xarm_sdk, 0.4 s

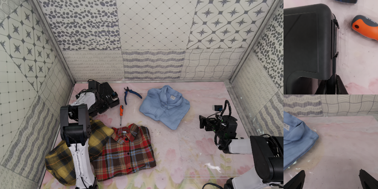R 386 -298 84, 90 9 -43, 6 -100 -6, 94. L 498 311 34, 36 -17 -92, -82 -52 -23, 17. Camera -112 77 893, 64 0 -77, -1 -100 -1
right.set_servo_cartesian([386.2, -297.6, 84.4, -171.7, -64.0, -3.8])
right.set_gripper_position(850)
left.set_servo_cartesian([498.3, 310.7, 33.7, -166.1, -19.2, -62.3])
left.set_gripper_position(156)

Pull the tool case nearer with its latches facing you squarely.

right.set_servo_cartesian([386.3, -297.6, 84.7, -171.6, -64.1, -3.8])
left.set_servo_cartesian([460.7, 334.8, 36.5, -165.1, -19.0, -80.9])
left.set_gripper_position(127)
